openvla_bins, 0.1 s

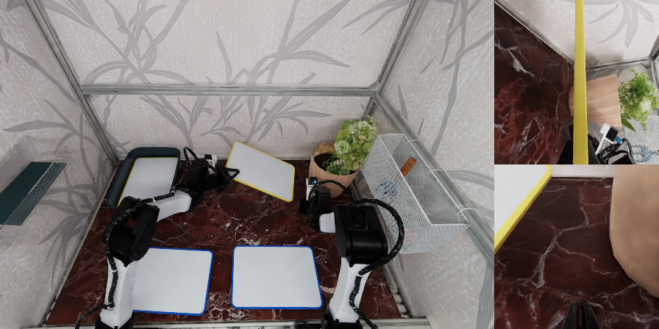R 251 141 1048, -5 -24 97, 100 -3 5, 5. L -44 32 972, 74 -27 62, 36 -62 -70, 6. Camera 888, 2 -69 -73

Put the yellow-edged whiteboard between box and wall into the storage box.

128 127 115 123 129 128 58 122 132 124 128 121 121 0
